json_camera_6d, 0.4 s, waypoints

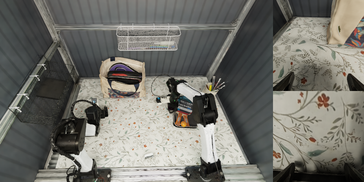R 251 120 1030, -3 65 76, 10 -76 65, 85. L -269 117 975, -13 -42 90, 99 -7 11, 91. Camera 893, -1 -63 -78
{"right": {"position": [0.251, 0.120, 1.030], "rotation": [-0.995, -0.093, 0.042, 0.098, -0.757, 0.646], "gripper": 0.085}, "left": {"position": [-0.269, 0.117, 0.975], "rotation": [-0.019, -0.905, -0.426, 0.991, -0.074, 0.113], "gripper": 0.091}}

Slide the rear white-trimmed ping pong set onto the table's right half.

{"right": {"position": [0.289, 0.119, 1.030], "rotation": [-0.968, -0.204, 0.143, 0.248, -0.738, 0.627], "gripper": 0.085}, "left": {"position": [-0.269, 0.117, 0.975], "rotation": [-0.020, -0.905, -0.426, 0.991, -0.075, 0.113], "gripper": 0.091}}
